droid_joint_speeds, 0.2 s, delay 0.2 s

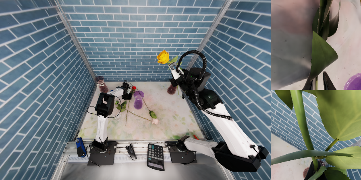R joints 26 72 91 -29 21 -34, 366 -195 477, 98 8 -16, 16 -79 60, 3. L joints -17 130 95 -37 16 -11, 462 113 18, 20 -35 -92, -19 -93 31, 18. Camera -57 61 803, 64 -1 -77, -1 -100 1

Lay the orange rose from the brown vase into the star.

[0.17, -0.05, -0.23, -0.14, -0.11, -0.25, 0.99, 0.04, -0.14, 0.18, -0.30, 0.00, 0.03, 0.72]
